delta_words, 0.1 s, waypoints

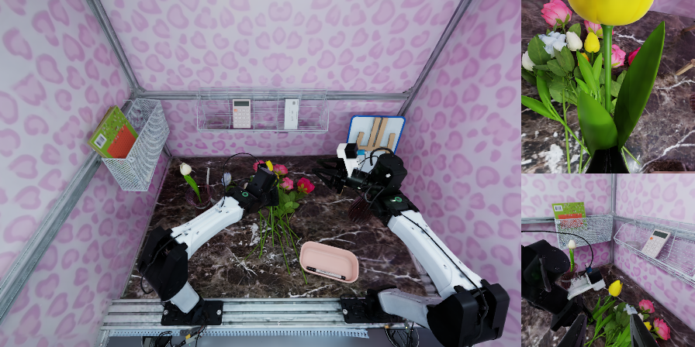R 174 503 438, -87 5 49, 49 2 87, 38. L 31 691 463, 32 73 60, 95 -29 -15, 3. Camera 885, -1 77 63, 100 1 0

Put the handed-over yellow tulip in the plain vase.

R right 1 up 12 away 1 tipaway 1 cw 1 tipleft 1 open 1 L right 26 up 39 away 7 tipaway 13 cw 9 tipright 4 close 3
